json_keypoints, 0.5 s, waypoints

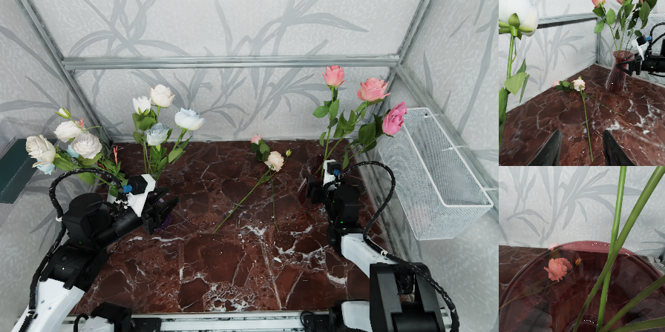R 405 -282 190, 98 12 -17, 12 -99 -1, 71. L 255 147 311, 68 -71 -18, -72 -69 -5, 41. Camera -114 -51 882, 63 -1 -78, -2 -100 0
{"right": {"points": [287.2, -296.8, 209.8, 398.9, -236.9, 190.4, 410.2, -326.9, 189.5]}, "left": {"points": [173.0, 232.1, 333.4, 233.0, 126.4, 310.1, 277.0, 168.2, 312.8]}}

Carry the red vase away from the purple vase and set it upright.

{"right": {"points": [287.5, -296.7, 180.0, 399.8, -246.1, 160.2, 409.4, -313.7, 159.6]}, "left": {"points": [188.5, 227.7, 359.5, 226.7, 110.7, 345.2, 278.7, 143.9, 345.7]}}
